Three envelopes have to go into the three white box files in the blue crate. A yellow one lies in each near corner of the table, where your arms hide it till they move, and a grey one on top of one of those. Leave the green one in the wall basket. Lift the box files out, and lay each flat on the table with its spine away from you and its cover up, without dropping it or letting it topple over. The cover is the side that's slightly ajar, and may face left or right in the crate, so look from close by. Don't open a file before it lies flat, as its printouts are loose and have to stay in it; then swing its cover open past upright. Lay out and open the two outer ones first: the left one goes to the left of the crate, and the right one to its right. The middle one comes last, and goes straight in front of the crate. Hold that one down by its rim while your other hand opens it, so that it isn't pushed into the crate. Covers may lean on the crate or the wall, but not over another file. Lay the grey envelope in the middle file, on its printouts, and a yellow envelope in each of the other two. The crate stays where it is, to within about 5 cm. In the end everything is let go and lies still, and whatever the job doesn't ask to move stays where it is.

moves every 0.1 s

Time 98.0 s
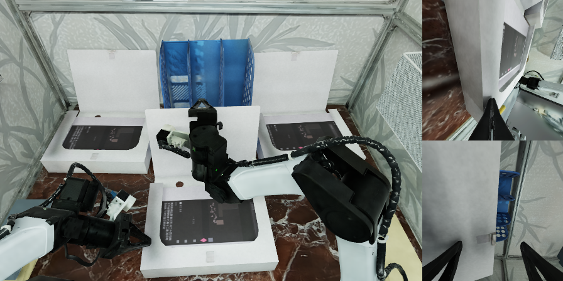C547 R496627386495501600498400501095 L466666314578562509561421508000

L496506499499499503500
L496506500499499503500
L496506499499499504500
L496506499499499504500
R507501487497503500460 L490495500499499504522
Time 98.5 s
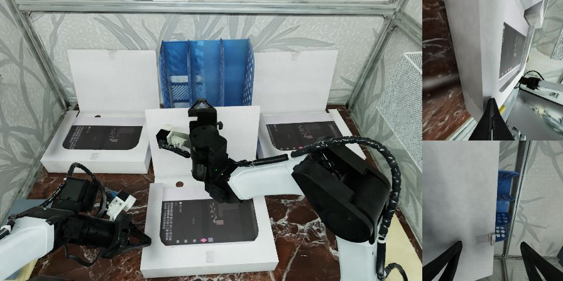C547 R496627386495501600498400501086 L466666314578562509561421507003

R514501473494507500460 L483484500499499505522
R522502461491509500460 L478474499499500507516
R521498463493509501467 L482480493497501506500
R525496463493511503476 L488477491498505504500
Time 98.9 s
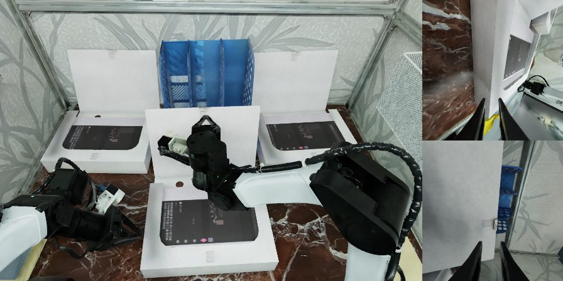C547 R499626378500507600498400507027 L458664316570571511570429512021

R531501463491514503492 L489477493499506505500
R536508457489515501500 L486476497500505507500
R530507465491512501500 L492479498500504503500
R536510468491515502500 L491483498499504505500
